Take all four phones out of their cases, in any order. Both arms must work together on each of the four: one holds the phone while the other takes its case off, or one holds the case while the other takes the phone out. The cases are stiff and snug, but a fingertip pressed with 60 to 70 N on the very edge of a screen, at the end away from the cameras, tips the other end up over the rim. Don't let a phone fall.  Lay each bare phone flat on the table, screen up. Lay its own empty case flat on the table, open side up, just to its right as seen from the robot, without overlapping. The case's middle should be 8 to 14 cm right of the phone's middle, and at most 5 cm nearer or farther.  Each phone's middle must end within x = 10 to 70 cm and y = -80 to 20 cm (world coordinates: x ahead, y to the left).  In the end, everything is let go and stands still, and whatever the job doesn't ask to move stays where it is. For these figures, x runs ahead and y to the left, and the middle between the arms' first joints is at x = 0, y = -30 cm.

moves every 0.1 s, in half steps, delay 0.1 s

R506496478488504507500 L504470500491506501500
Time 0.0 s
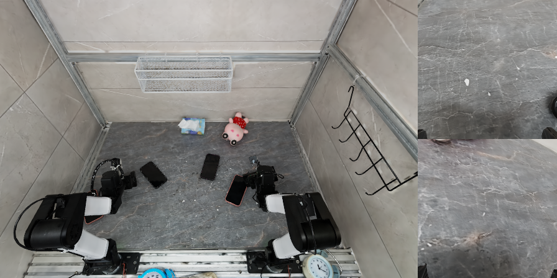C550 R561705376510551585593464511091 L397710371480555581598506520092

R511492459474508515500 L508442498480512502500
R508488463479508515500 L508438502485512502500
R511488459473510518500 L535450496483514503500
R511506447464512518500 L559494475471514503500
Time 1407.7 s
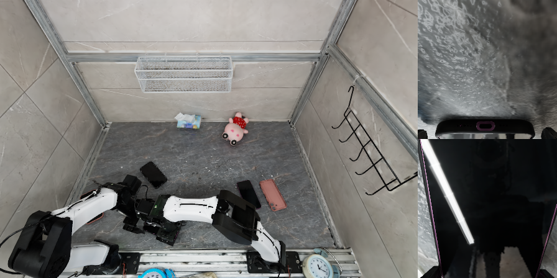C550 R466715307501600499533501594071 L439716317538592487531501595091

L501506502
L500504500
L499504498
L499504498
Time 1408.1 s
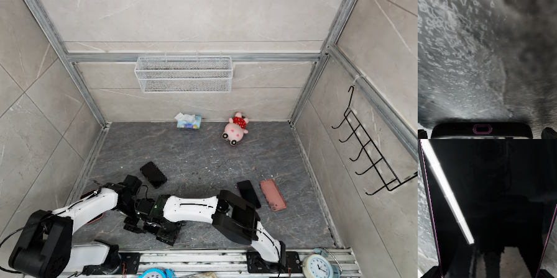C550 R466715307501600499533501594071 L439716317538592487531500595091

L499504498
hold
hold
hold
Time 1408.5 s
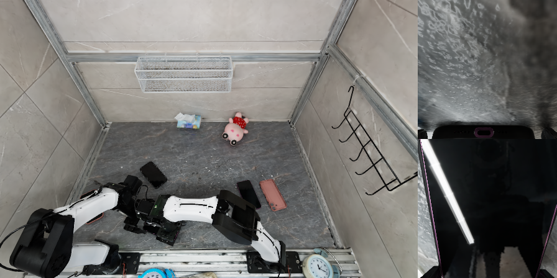C550 R466715307501600499533501594071 L439716317537592487531501595091

hold
L502500499499500498495
L502500499499500498495
L502500499499502498495
L502500499499502498495
L502498499499500498495
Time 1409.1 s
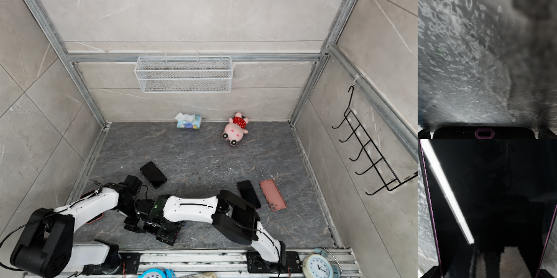C550 R466715307501600499533501594071 L439717317537592486531502595085

L503498501502500499495
L503498501502500499495
L503498501500500500495
L501498502500500500495
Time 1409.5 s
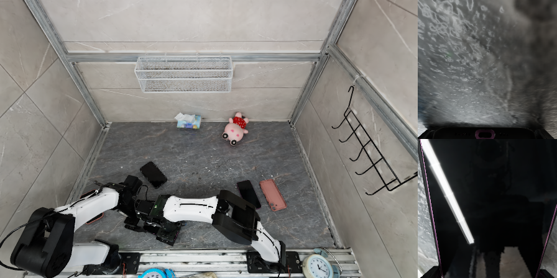C550 R466715307501600499533501594071 L439717317537592486531502595077

L501498502500500500495
L500498500500500500495
L500498500500500500495
L500498500500500500495
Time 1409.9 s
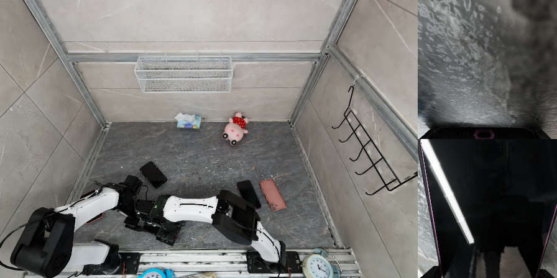C550 R466715307501600499533501594071 L439717317537592486531502595075

L500498500500500500509
hold
hold
hold
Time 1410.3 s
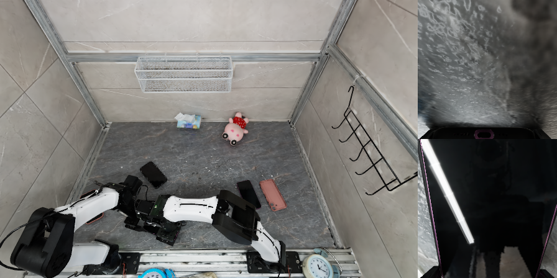C550 R466715307501600499533501594071 L439717317537592486531502595075

L500498500500500500490
hold
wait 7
L493504500500500504490
L486508499501500509490
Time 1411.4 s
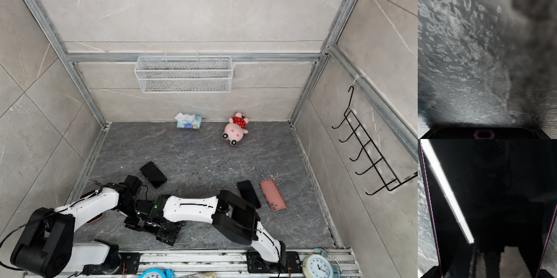C550 R466715307501600499533501594071 L439717317537592486531502595075

L480512498501500513490
L475516496500502516490
L472518496499502519490
L467522496500502521490
L463524496501502525490
L458528495500502528490
L458528495500502528490
L458526495500502528490
L458526495500502528490
L459526496500502528490
L458526495500502528490
L459526496500502528490
L459526496500502528490
L459526496502502527490
L464524498501502522490
L469522499502502520490
L472520500501502518490
L472520500502502520490
L472520500502502520490
L472520500502502520490
L472520500502502520490
L472520500502502520490
L472520500502502520490
L472520500502502520490
L472520500502502520490
R500496500 L472520500502502520490
R500492500 L472520500501502518490
R500490500 L472520500501502518490
R500486500 L472520500502502520490
R500482500 L472520500502502520490
R500478500 L472520500501502518490
R500474500 L472520500501502518490
R496472500 L472520500501502518490
R496468500 L472520500502502520490
R496464500 L472520500502502520490
R496460500 L472520500501502518490
R496458500 L472520500501502518490
R497458502 L472520500501502518490
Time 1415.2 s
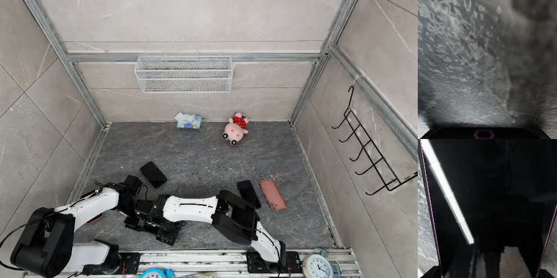C550 R466715307501600499533501594071 L439717317537592486531502595074

R497458502 L472520500502502520490
R496458500 L472520500502502520490
R496458500 L472520500501502518490
R496458500 L472520500501502518490
R498462501 L472520500502502520490
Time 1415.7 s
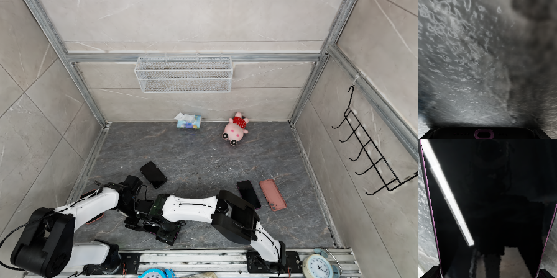C550 R466714307502600499533501594071 L439717317537592486531502595074

R498468501 L472520500502502520490
R498478501 L472520500501500518490
R496482500 L472520500501500518490
R492486502501500506500 L472520500501500518490
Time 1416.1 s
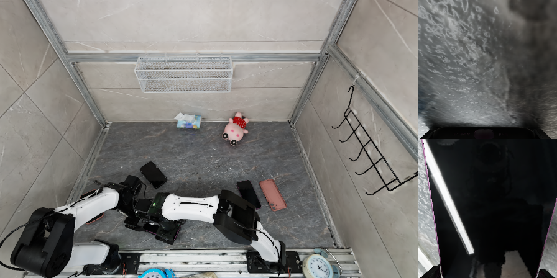C550 R467712307503600498533500594071 L439717317537592486532502595074

R490492503501500506500 L472520500501500518490
R490496503 L472520500501500518490
R491500501 L474520499501500518490
R494500501 L474520499501500518490
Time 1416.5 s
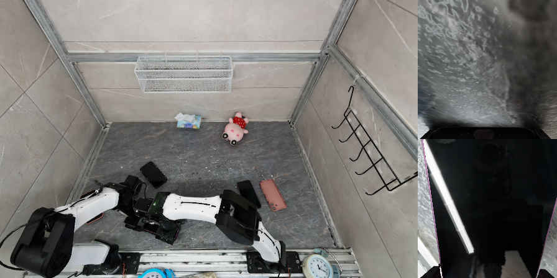C550 R466710307502600499533500594071 L439717317537592486532501595074

R496500500 L474520499501500518490
R496500500 L472520500501500518490
R496500500 L472520500501500518490
L472520500501500518490
L474520499501500518490
L474520499501500518490
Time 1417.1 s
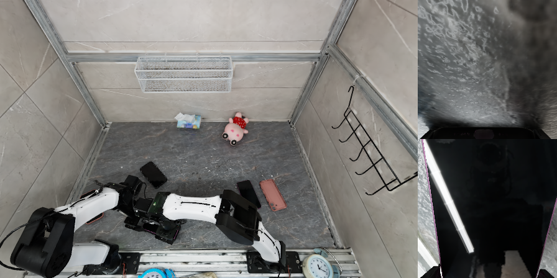C550 R466710307501600499533501594071 L439717317537592486532501595074

L474520499501500518490
L472520500501500518490
L479514500501500513490
L487510501501500509490
L493504500500500504490
L498500501498500501490
L498500501498500501519
L498500501499500503519
L498500501501500502513
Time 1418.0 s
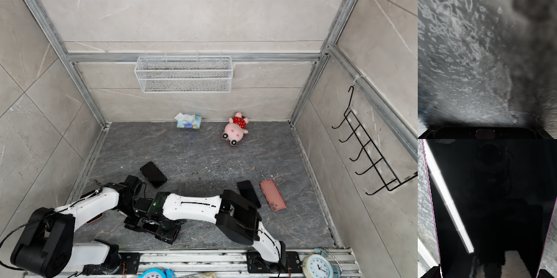C550 R466710307501600499533501594071 L438717316536592485532503595091

L501502506
L500502507
L500502507
L500502507
L500502507
L493478509
L485456511
L482438513503502501500
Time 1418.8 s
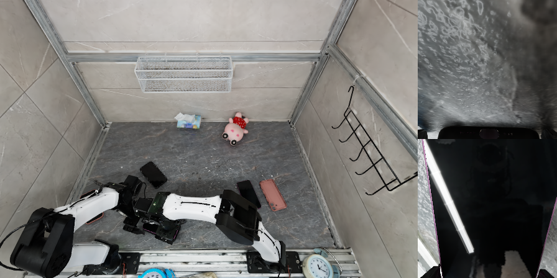C550 R466710307501600499533501594071 L437716317534593486532503595091

L479426512503506498500
R511498496 L476438507506520499500
R522496494 L472454500507532500500
R534496499500504500500 L469466499512542505500
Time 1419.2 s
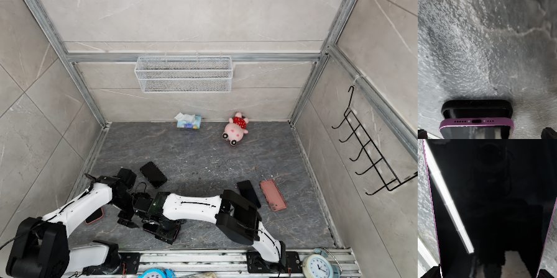C550 R466710307501600499533501594071 L434708320533594490534499594091

R544500504499506498500 L468472505516548504500
R547508526498514497500 L467472510520552507500
R549514548500520496500 L465472516522554506500
R551516563500526496500 L467470519523556507500
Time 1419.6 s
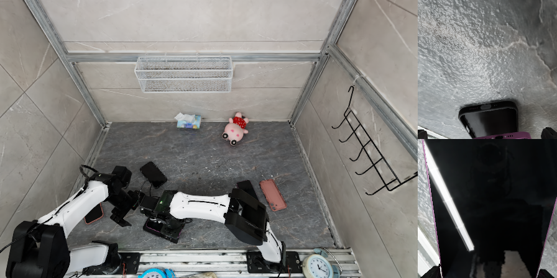C550 R472708310500600499537501593071 L427705321525596491555494583091

R553516566498530497500 L465472520521556508500
R552514565498530497500 L465472520521556508500
R551512563499530498500 L465472520519556509500
R551512563499528498500 L466470522519558509500
